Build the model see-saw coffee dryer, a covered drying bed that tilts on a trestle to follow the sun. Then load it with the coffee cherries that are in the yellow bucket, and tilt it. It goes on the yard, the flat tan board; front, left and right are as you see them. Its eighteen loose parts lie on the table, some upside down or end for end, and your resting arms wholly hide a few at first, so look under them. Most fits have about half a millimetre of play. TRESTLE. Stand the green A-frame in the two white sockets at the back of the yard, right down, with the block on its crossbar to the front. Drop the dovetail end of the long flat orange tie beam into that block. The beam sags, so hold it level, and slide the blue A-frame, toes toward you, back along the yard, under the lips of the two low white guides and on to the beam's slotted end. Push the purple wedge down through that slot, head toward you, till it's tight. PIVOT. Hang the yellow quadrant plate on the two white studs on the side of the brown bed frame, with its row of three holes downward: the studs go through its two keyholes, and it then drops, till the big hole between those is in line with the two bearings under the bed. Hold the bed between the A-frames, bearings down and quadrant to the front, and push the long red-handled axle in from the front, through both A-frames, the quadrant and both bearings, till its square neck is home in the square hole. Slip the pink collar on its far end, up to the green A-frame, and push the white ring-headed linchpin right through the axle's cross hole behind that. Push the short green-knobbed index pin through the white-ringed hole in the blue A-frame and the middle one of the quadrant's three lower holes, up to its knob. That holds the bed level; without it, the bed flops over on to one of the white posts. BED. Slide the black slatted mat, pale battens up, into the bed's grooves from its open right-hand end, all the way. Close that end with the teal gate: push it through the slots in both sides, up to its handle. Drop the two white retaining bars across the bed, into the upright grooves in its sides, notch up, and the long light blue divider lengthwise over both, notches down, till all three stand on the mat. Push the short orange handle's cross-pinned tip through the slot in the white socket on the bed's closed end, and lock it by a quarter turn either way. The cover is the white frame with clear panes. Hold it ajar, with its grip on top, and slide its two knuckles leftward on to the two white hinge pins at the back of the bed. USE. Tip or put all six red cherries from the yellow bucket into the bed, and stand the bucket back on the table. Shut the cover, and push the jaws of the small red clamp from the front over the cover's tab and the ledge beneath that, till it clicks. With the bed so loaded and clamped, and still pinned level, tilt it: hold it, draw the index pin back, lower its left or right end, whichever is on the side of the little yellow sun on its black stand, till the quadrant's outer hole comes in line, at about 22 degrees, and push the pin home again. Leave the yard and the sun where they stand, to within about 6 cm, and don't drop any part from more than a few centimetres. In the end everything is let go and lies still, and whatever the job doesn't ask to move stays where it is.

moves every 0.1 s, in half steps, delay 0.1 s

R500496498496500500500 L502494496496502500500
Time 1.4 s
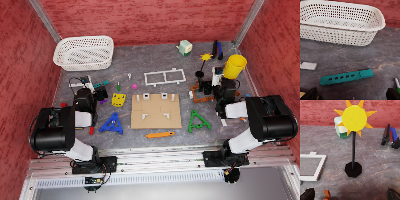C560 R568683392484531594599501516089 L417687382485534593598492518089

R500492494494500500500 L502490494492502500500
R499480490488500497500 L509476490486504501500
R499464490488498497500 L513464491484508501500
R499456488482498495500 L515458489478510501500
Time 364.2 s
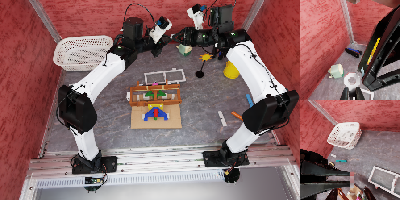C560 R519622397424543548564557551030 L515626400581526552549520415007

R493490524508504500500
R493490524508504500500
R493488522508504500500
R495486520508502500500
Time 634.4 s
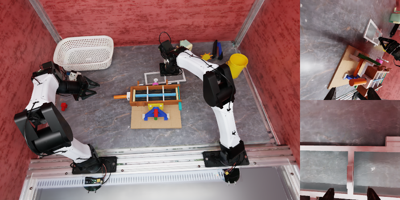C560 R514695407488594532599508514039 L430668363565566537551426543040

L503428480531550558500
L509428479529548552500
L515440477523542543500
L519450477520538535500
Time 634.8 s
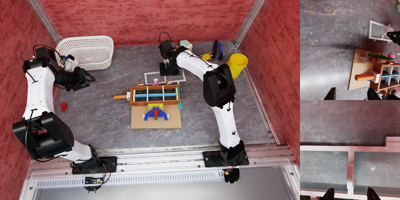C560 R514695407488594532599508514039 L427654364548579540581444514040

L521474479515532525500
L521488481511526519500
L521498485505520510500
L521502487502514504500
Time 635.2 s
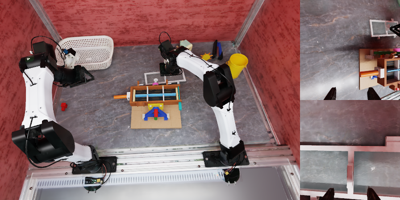C560 R514695407488594532599508514039 L427649363541581543590455499040

L521504489498512502500
L521506491496510500500
L521504491496510498500
L521504491496508498500
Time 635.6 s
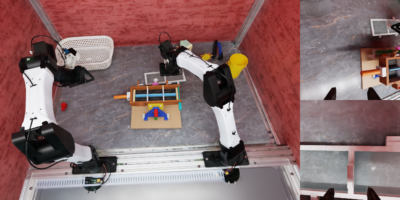C560 R514695407488594532599508514039 L427649363540581543591458497040

L519504491496506498500
L513504491496504498500
L508504492
L504502494
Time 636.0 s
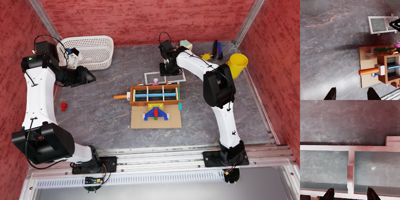C560 R514695407488594532599508514039 L429649362541582541590458494040

L502502496
hold
hold
hold
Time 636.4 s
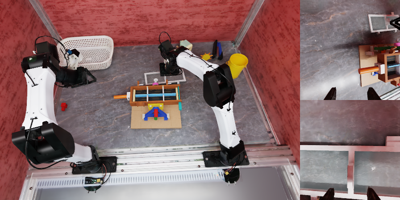C560 R514695407488594532599508514039 L429650362541582540590457495040

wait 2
R500514508
R499524512
R499526514
R495532514
R495528516
R493524518
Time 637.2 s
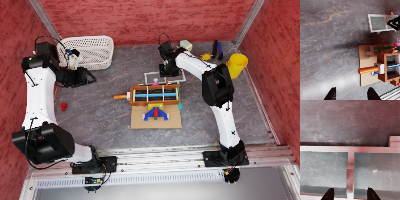C560 R513698407488594531599508514039 L429650361541582540590457494040

R495518516
R495516516
R495516516
R495514516
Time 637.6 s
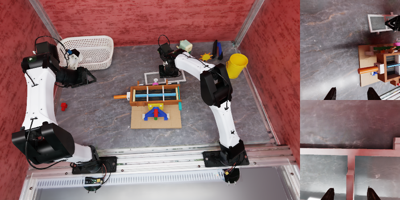C560 R513701408488595531599508514039 L430650361542582540590457494040

R495514516
R497514514504502502500
R497510514
R497508512
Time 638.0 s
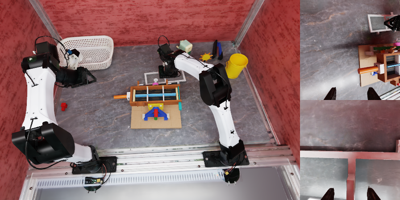C560 R513702409488594531599508514039 L430650361542582540590457494040

R500508508
R502508506
R502508506
R502508506
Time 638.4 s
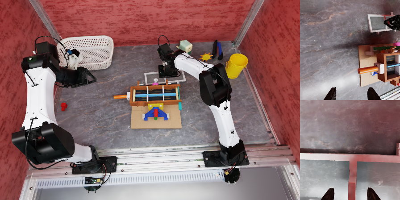C560 R512702409487594532599509514039 L430650361542582540590457494040

R502508504
R502508504
R504506502500500500460
R504504502500500500460
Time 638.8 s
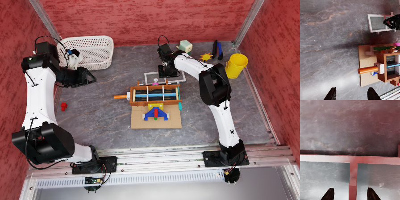C560 R512703410487594533599509514028 L430650361542582540590457494040

R504502500500500500482
R502504500498500500491
R502504500498500500491
R502504500498500500491
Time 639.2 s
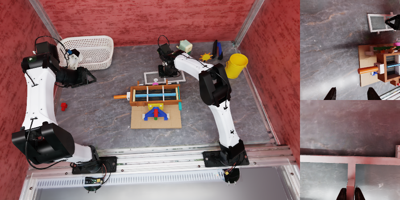C560 R512703410487594533599508514009 L430650361542582540590457494040

R502504500
R502504498
R502504500
R502504500
R502504500
R504504500
R504504498
R502504498
R502494498
R500484498
R500474498
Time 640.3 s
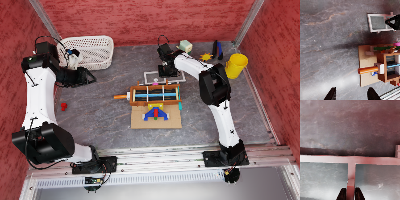C560 R512702410488594533599508514009 L429650362542582540590457494040

R500468498
R500454496
R500438498502498502492
R498410498508496504492
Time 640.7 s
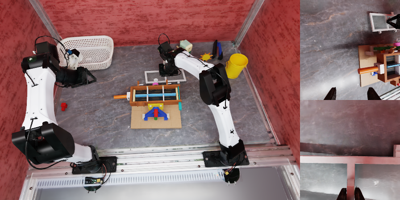C560 R513701410489595531599508513008 L429650362542582540590457494040

R498386498512494505492
R502360494516490507492
R504332492521488509492
R509316488525486512492
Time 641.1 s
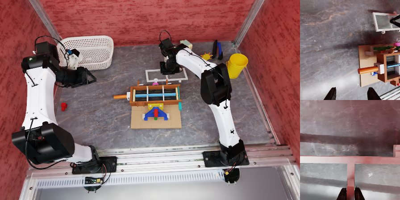C560 R515696410489595528599508513008 L429650362542582540590457494040

R511310485527484512492
R515314477527482510492
R520326467524480507492
R522340459522478505492
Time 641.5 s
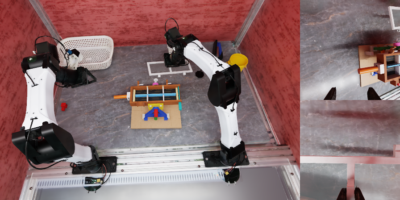C560 R519677408485593534598509518008 L429650362542582540590457494040

R525348455522478505492
R527356452522478503492
R527362448520476503492
R531368442520474501492
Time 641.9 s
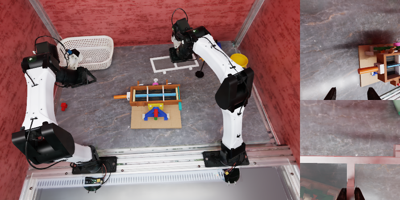C560 R524663404482591536596509526008 L430650362542582540590457494040

R536372436520472501492
R547374419520464497492
R558378403518458495492
R569404384513446489492
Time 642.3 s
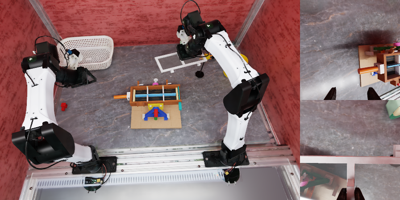C560 R531650397479590538593506537008 L430650362542582540590457494040

R576432374509434483492
R569474378503426478492
R561504385499418476492
R544524404499420480492
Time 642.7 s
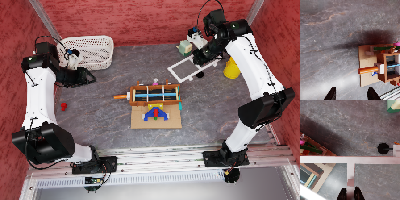C560 R544644382478592532580499559008 L429650362542582540590457494040

R533532420499422484492
R522530437501430490492
R515524447504436494492
R511522455504440498492
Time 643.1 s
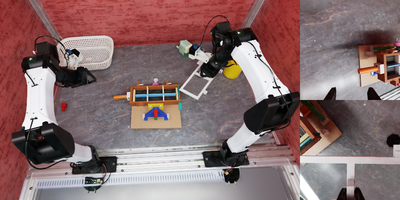C560 R552654372479596516557498582008 L429650362542582540590457494040

R510522459506444500492
R508526464506444504492
R508532464506446504492
R508546462506440506492
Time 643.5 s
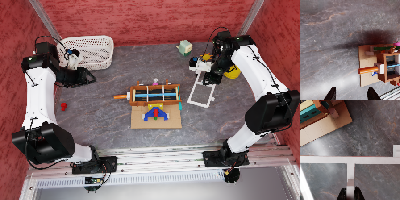C560 R556664367479598506537502593008 L429650362542582540590457494040

R510558459504436508492
R511572455501430512492
R511580455501428514492
R507586454503428518492
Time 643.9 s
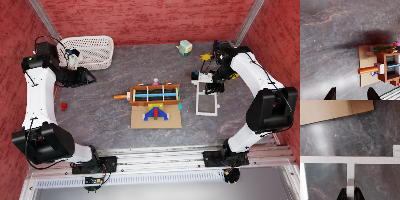C560 R561677362477597495511507599008 L429650362542582540590457494040

R505590456503432520492
R502578462505440520492
R498566470507448520492
R491548477507460516492
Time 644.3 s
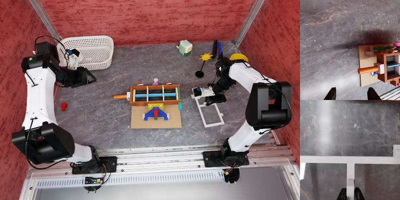C560 R565693355474595484483511598008 L429650362542582540590457494040

R489538481507468514492
R487518485505478512492
R487502487503486510492
R487490487502492508492
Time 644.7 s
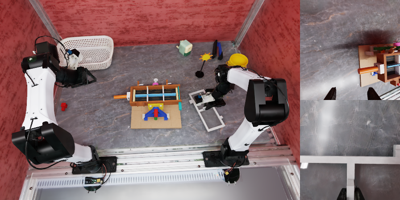C560 R565701354472594483470508595008 L429650362542582540590457494040

R487488483500494506492
R487488481498494506492
R487488479498496506492
R487488479498496506492
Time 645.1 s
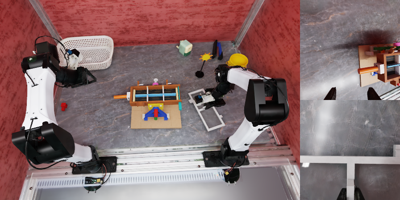C560 R565701355471594484468506594008 L430650362542582540590457494040

R491488483
R495486490
R496488496
R498494498
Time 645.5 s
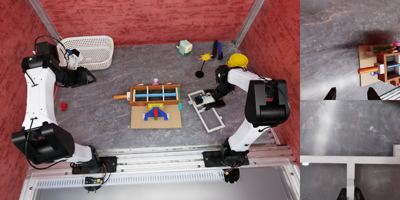C560 R564700353469594483467507594008 L430650362542582540590457494040

hold
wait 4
R500504502502500500492
R500508502504500500492
R500512502506500500492
